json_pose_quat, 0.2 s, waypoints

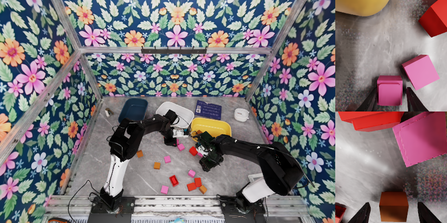R 187 -179 22, -1 0 -100, 55 -84 0, 68. L 338 5 18, 0 -40 -92, -100 -3 2, 45. Camera -152 50 875, 65 0 -76, 0 -100 0
{"right": {"position": [0.187, -0.179, 0.022], "rotation": [0.001, -0.959, -0.285, 0.004], "gripper": 0.068}, "left": {"position": [0.338, 0.005, 0.018], "rotation": [0.146, 0.704, -0.681, 0.140], "gripper": 0.045}}

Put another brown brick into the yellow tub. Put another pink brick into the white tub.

{"right": {"position": [0.190, -0.178, 0.021], "rotation": [-0.002, -0.960, -0.281, 0.003], "gripper": 0.067}, "left": {"position": [0.341, 0.004, 0.021], "rotation": [0.140, 0.705, -0.679, 0.147]}}
